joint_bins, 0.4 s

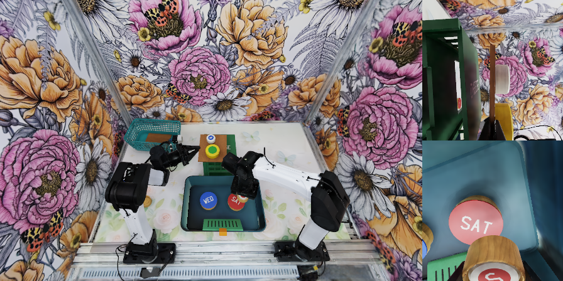R joints 48 99 77 -70 -1 67, 198 -83 115, -3 -3 -100, -34 -94 4, 50. L joints -6 107 41 71 59 -90, 393 116 197, 42 -91 4, -8 1 100, 4. Camera -133 47 886, 64 1 -77, -1 -100 -2

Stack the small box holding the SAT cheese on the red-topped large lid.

135 132 131 129 128 135 107 127 131 127 132 128 128 0
